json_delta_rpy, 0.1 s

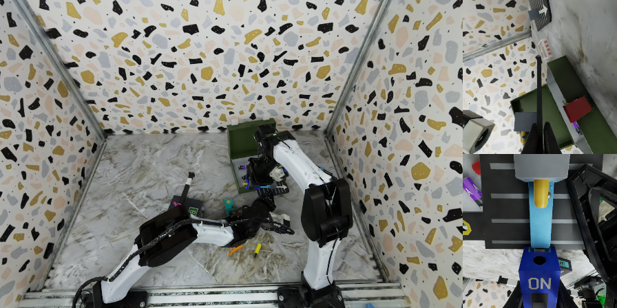R 347 -136 156, -1 36 -93, -98 -19 -7, 28. L 331 -213 102, 82 -52 -23, -2 38 -92, 5. Camera -119 -55 884, 64 -2 -77, -3 -100 0

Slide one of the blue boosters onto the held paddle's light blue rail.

{"right": {"position": {"x": 0.4, "y": -1.1, "z": -0.2}, "grip": 0.18}, "left": {"grip": 0.00}}
